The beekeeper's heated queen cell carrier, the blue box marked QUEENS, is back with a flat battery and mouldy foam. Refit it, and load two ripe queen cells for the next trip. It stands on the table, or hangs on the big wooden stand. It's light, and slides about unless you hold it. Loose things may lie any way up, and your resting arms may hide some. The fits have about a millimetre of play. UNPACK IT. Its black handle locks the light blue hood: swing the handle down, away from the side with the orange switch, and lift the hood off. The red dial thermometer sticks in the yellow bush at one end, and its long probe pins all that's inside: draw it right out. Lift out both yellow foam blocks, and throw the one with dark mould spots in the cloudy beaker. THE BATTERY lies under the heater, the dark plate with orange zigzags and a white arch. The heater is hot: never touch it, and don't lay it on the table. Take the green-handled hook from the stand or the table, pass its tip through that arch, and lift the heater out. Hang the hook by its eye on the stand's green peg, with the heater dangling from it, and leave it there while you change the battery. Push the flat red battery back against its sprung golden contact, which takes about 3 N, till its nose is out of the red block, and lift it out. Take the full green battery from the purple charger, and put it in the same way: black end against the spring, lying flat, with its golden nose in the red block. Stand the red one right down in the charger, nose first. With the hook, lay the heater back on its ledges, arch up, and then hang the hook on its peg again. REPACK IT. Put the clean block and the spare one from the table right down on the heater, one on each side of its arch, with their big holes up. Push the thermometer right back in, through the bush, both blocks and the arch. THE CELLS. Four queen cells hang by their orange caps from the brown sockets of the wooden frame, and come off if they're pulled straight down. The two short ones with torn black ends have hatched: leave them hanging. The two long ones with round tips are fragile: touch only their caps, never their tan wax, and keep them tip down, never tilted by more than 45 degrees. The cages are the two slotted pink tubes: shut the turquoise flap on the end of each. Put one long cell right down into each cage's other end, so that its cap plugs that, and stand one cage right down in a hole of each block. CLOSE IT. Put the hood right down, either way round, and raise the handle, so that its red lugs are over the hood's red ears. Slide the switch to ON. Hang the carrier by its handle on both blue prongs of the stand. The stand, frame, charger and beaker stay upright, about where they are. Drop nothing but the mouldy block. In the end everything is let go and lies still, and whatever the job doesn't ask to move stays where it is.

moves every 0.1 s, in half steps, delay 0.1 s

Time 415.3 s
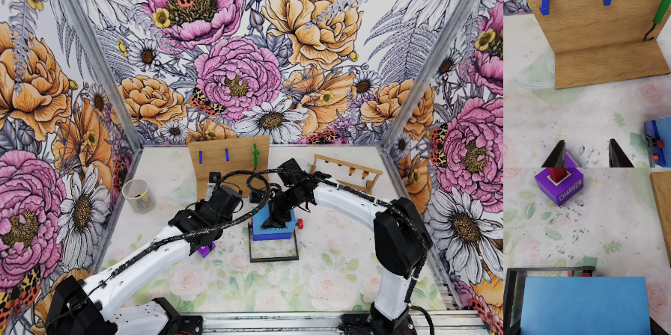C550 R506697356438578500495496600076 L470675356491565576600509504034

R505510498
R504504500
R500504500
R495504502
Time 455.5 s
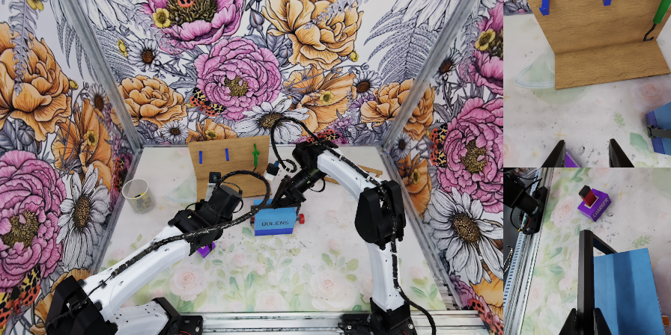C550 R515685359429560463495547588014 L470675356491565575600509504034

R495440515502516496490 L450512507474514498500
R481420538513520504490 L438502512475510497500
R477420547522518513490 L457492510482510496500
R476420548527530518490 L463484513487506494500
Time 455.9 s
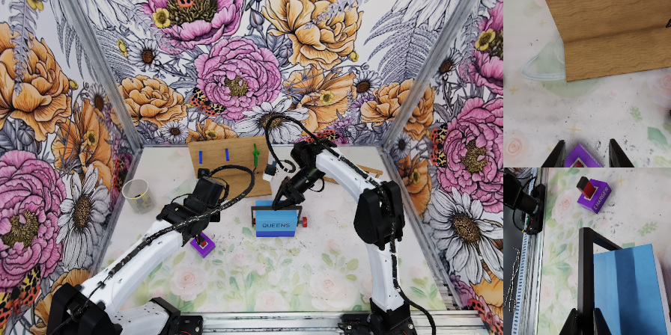C550 R516684357433564462505555583013 L460677358491573568600508504034

R476418548529540523490 L461486516489502495500
R474418548532550525490 L471492513491502496500
R472416553534554526490 L488498507494504499500
R467416557536556527490 L507502499494508499500
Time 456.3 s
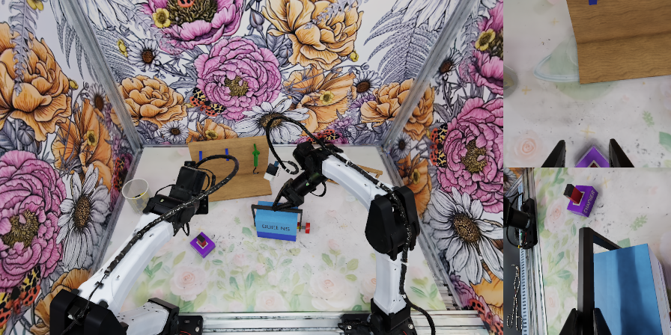C550 R516684356430567473523556579013 L453675361491576565600506506034

R465414561538558528490 L510500498496506500500
R465414565538558528490 L509498500496506498500
R466414568538560528490 L508496502
R466412570538560528490 L506496501
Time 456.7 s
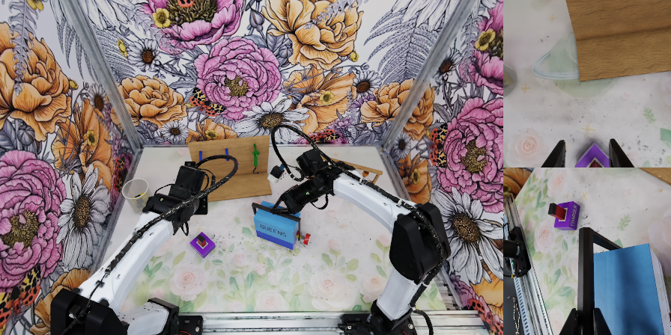C550 R515683353428569493546555570013 L453676361492577563600506505034

R469412572539560526490
R472412571539560524490
R476412571539562524490
R479412570539564521490
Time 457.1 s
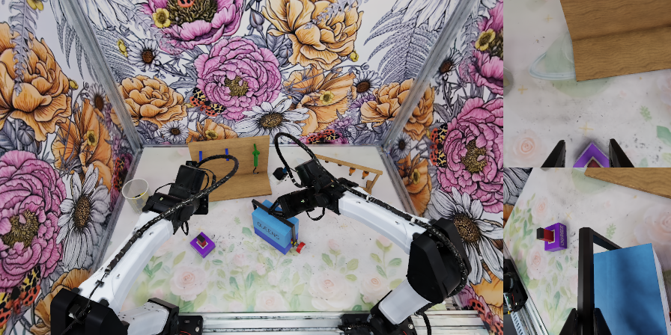C550 R512683353430570513564553556013 L454675361494577563600506503034

R483412570539564521490
R487412567536566522490
R490412566536566522490
R490412562534566521490
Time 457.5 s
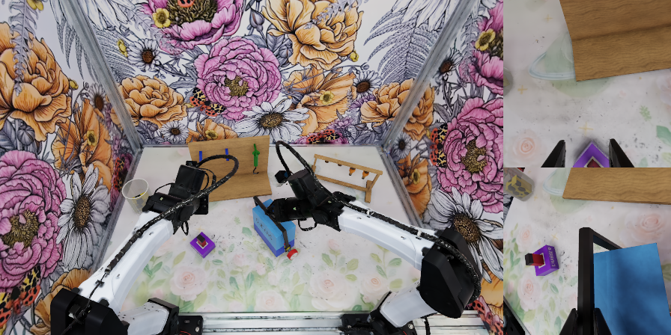C550 R510684354438571534578549539013 L454675361494577563600506502034

R491410558532566520490
R493410555531564522490
R494410553531564522490
R491408549531562524490
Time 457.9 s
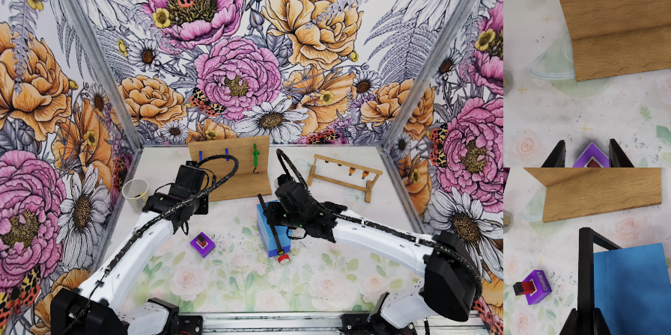C550 R510684354454572552588545516013 L454675361494577563600506502034

R487408549529562523490
R481406547528562525490
R478406545528560525490
R478404540527560527490
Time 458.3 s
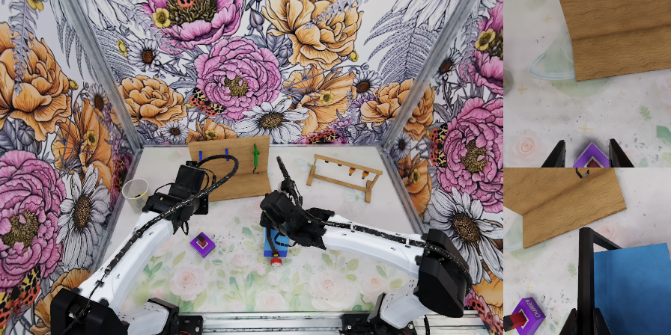C550 R511685354475571565591540492013 L454675361494577563600506502034

R477402538527560527490
R472400538528558529490
R469396536530556530490
R450388542533546536490
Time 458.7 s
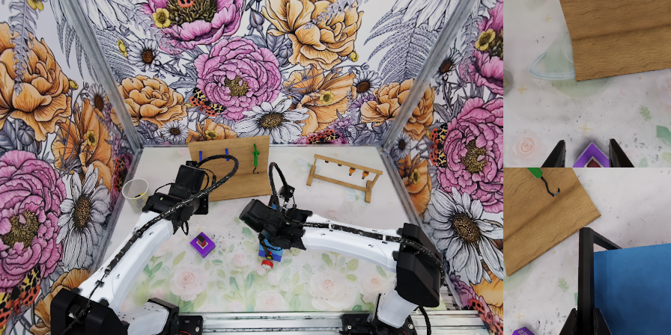C550 R511686354497571571588535468013 L454675361494577563600506502034

R434380548537538543490
R439380548537526543490
R448398546535518542490
R461418543532512536490
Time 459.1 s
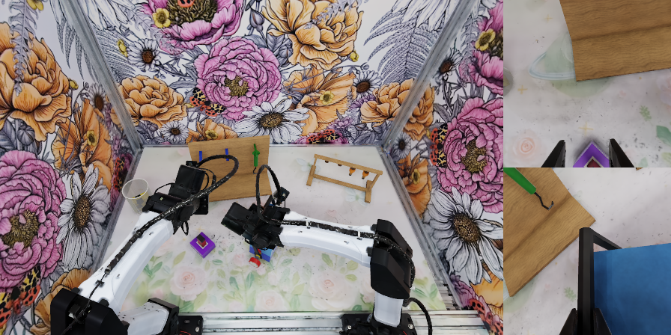C550 R507684354508568573581538455013 L454675361494577563600506502034

R463430544531506533490
R458438544531504533490
R456448543530502535490
R456456543528502534490
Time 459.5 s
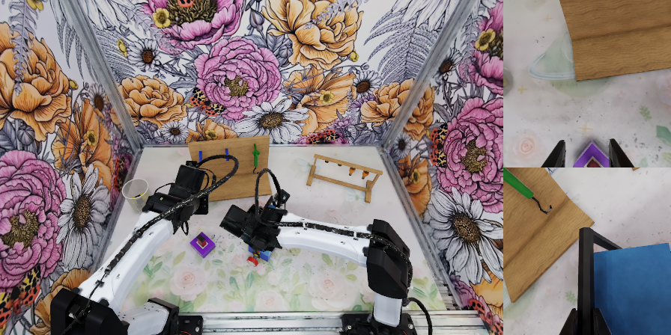C550 R507686354510566574579540453013 L454675361494577563600506502034

R456460543525500535490
R459468538520498532490
R463474535515498528490
R466480532512496526490
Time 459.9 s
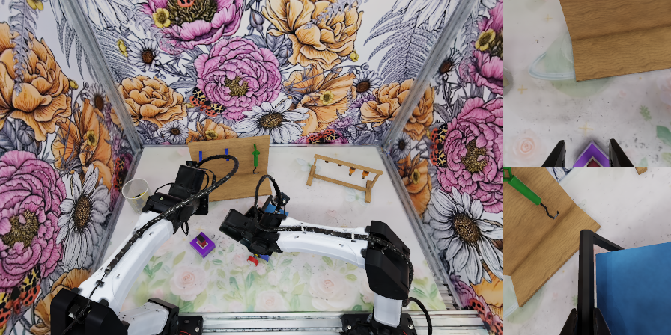C550 R506686355509561579577546456013 L454675361494577563600506502034

R466486532509496522490
R467492531507496521490
R469498531506496519490
R470502530505496518490
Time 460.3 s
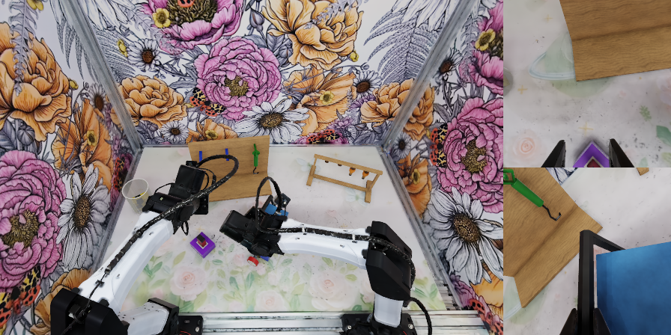C550 R506686355508560580576548456013 L454675361494577563600506502034

R470504530505496518490
R470504530503496517490
R470504530503496517490
R471504528501496516490
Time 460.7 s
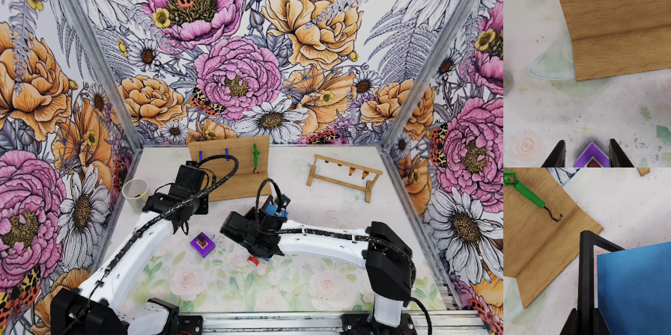C550 R506686355508558581576549457013 L454675361494577563600506502034

R471504528501496516490
R471504528501496516490
R471504528501496516490
R471504528501494516490
R471504528501494516490
R471504528501496516490
R470504530501496516490
R471504528499494515490
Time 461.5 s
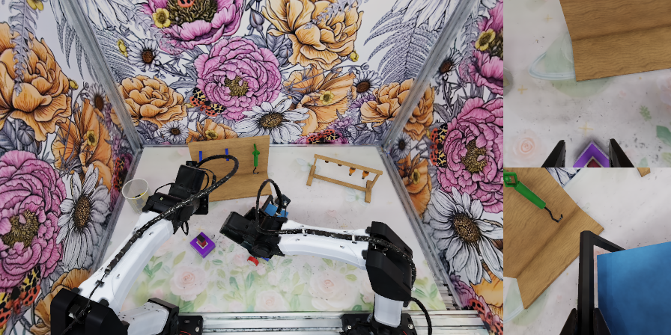C550 R506686355508558581576549457013 L454675361494577563600506502034

R471504528499494515490
R471504528501496516490
R500500500500500500490
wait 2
R495500506
R493500505498494499490
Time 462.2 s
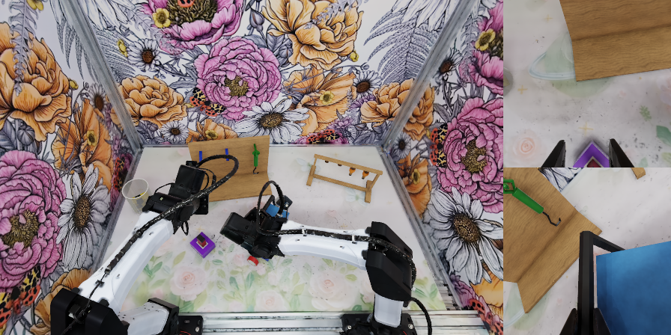C550 R507686355510557581574551455013 L454675361494577563600506502034

R493500505498494499490
R488492507506494514490
R483484507514496529490
R496482500519496538490
R502482496522498542490
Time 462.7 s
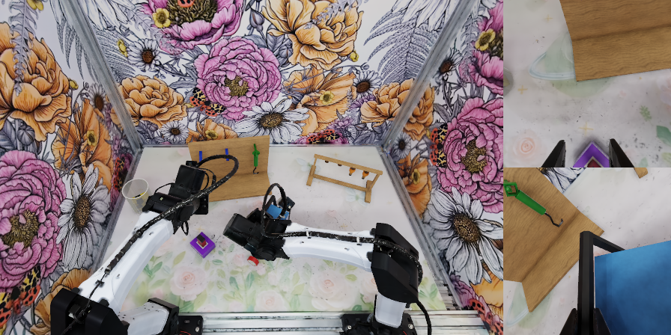C550 R508685355506555583572555458013 L454675361494577563600506502034

R507486495522498542490
R504490496518498536490
R502492496514498529490
R496492500511498523490
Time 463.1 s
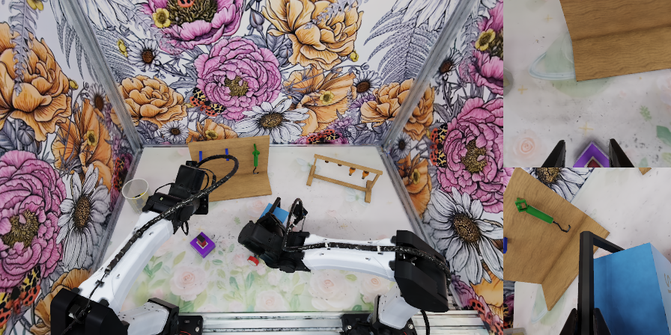C550 R513684352498548588562569464013 L454675361494577563600506502034

R496494500507498517490
R497496501506498514490
R498498499505498512490
R501500498504498511490
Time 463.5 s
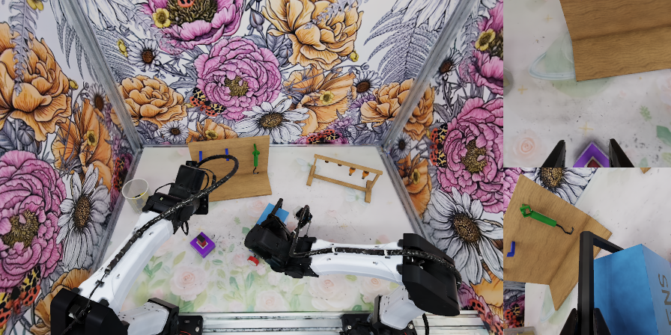C550 R514684351495544589558574466013 L454675361494577563600506502035

R504500497505498509490
R500502500503498508490
R497502501
R495502502
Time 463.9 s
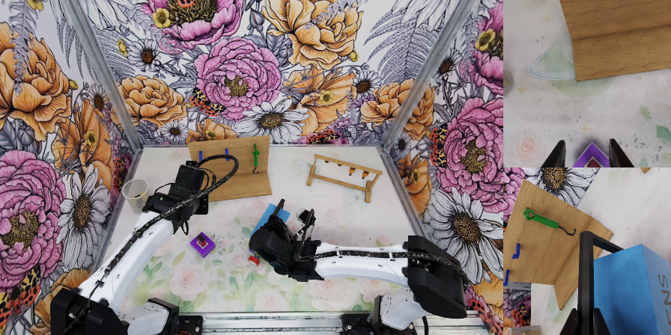C550 R516684350494542590556577468013 L454675361494577563600506502035

R495502502
R495502502
R495502502
R495502502
R494502504
R494502504
R495502502
R495502502
R495502502
R495502502
R495502502499498502519
R495502502499498502519
R492500503498498504516
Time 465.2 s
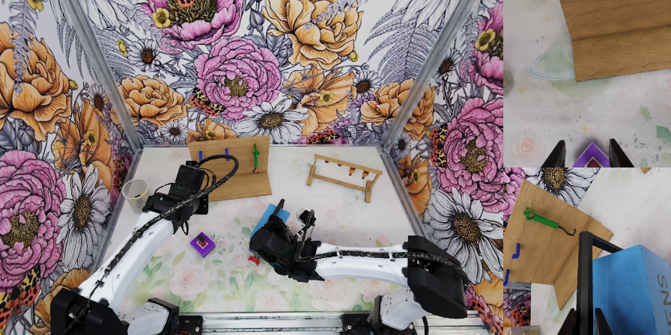C550 R516685350494543590557576468023 L454675361494577563600506502035

R487490505500498509500
R487490505500498509500
R489490504500498509500
R500488478498498499500
R509484451495498491500
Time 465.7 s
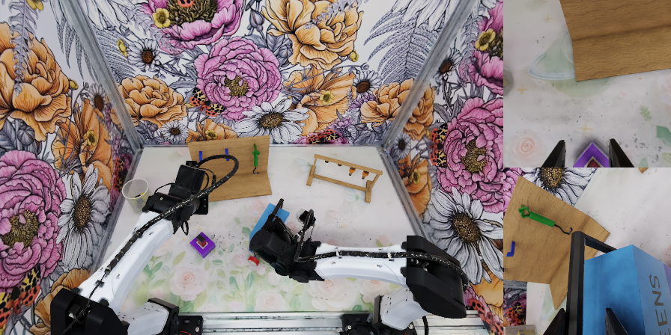C550 R516686350494543590558575468031 L454675361494577563600506502035

R535472451493494483500 L512490481496498512500
R559462453487490476500 L526480461492494525500
R579458475486490478500 L548470461495500524500
R589458492488492479500 L554472467497504521500
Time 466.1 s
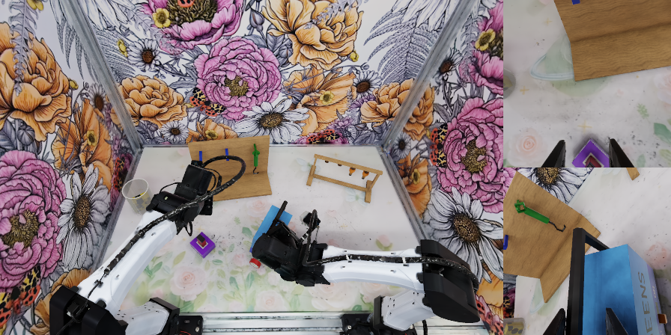C550 R521683344495548587566567466031 L459672359492577564599511500035

R588460503490494479500 L551478474497506516500
R564464507494494486500 L537486480496504513500
R562462506495492487500 L543488477497508521500
R565460508495492487500 L550490471497510528500
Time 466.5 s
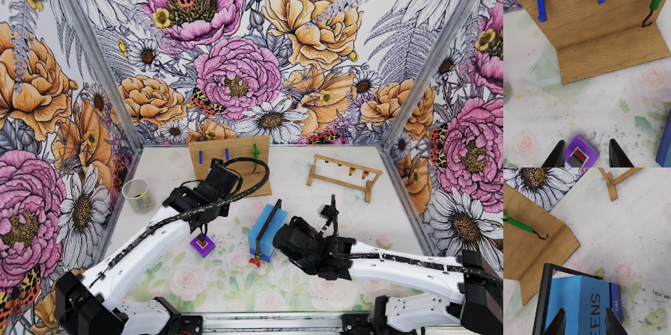C550 R534680344499555583574556464031 L470667356491575566598517494035

R577452511494492486500 L563488467498514532500
R554454509497492492500 L537492476497506525500
R552454508497490492500 L520498477497504528500
R556450510497488492500 L517504475499504533500
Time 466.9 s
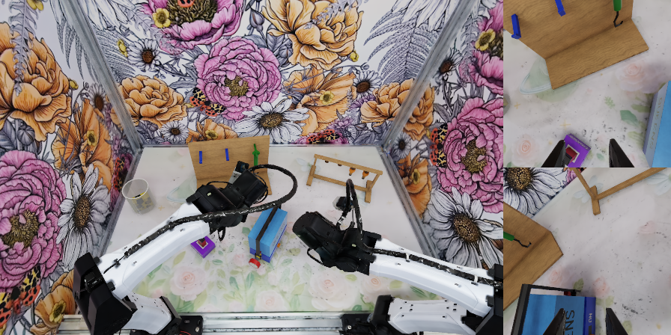C550 R546677346503560580580546462031 L482664353490574567595527484035

R567440513498490490500 L529504472499508538500
R572430517501492494500 L538508472498512539500
R566426519503492495500 L530506475500510540500
R565426521504492496500 L526504475500510540500
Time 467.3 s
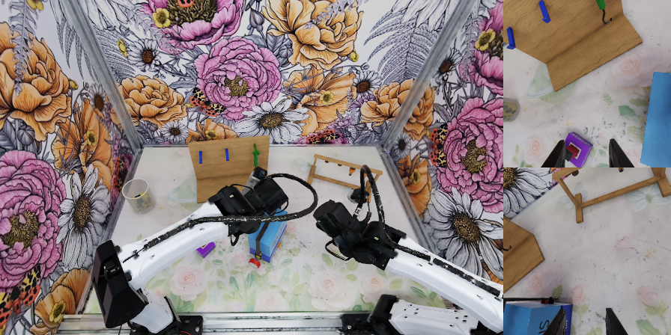C550 R559674347507565575584536460031 L491664350485571568588540477035

R544434515507492499500 L512502479501506534500
R543434517511496501500 L520512477503506535500
R548430519514502503500 L531522473504506538500
R553426524518508504500 L541528471503508539500
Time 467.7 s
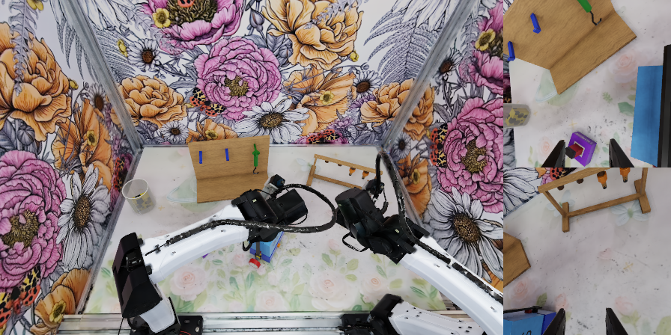C550 R569670349511568572586530459031 L498665347480568571580552472035

R531430518519504507500 L545538471503508535500
R507440512520500510500 L536538477501506530500
R496448509518498509500 L530532479501504525500
R495448511520500510500 L524526483501504521500
